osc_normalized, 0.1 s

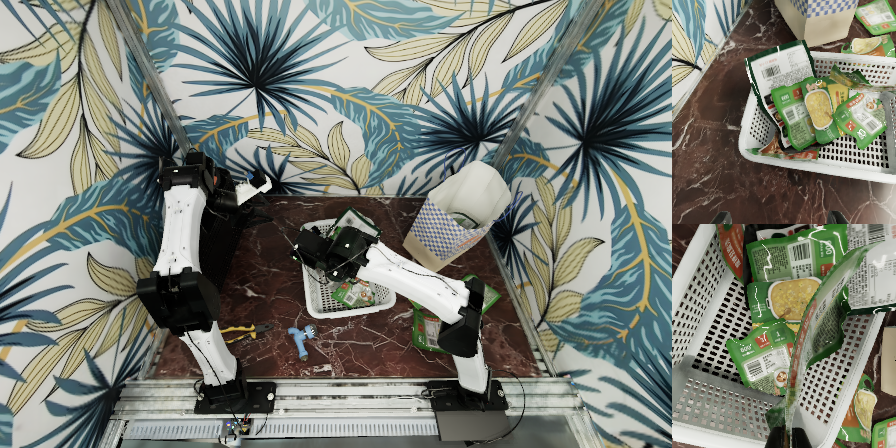R 264 31 239, 50 -8 -86, 52 -77 37, 3. L 393 231 313, 28 -75 -60, -95 -31 -6, 50. Camera -103 64 880, 62 -2 -78, -1 -100 2

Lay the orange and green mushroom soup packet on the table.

[-0.011, -0.076, 0.016, -0.029, -0.001, -0.002, 1.00, 0.000, 0.000, 0.000, 0.000, 0.000, 0.000, -0.11]
